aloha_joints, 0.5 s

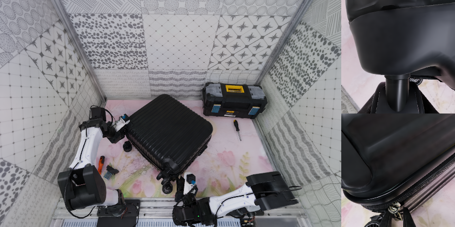R joints 99 92 36 1 69 71, 108 7 98, 89 34 -31, 25 -92 -28, 14. L joints 12 82 69 -54 16 56, 332 331 160, 41 -20 -89, -69 -71 -15, 45. Camera -106 62 887, 62 -1 -78, -1 -100 1
[0.212, 1.430, 1.202, -0.935, 0.284, 0.976, 0.48, 1.731, 1.614, 0.625, 0.015, 1.211, 1.241, 0.15]

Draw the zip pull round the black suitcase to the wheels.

[0.208, 1.612, 1.364, -0.939, 0.339, 1.300, 0.00, 1.732, 1.772, 0.868, -0.379, 1.243, 1.386, 0.00]
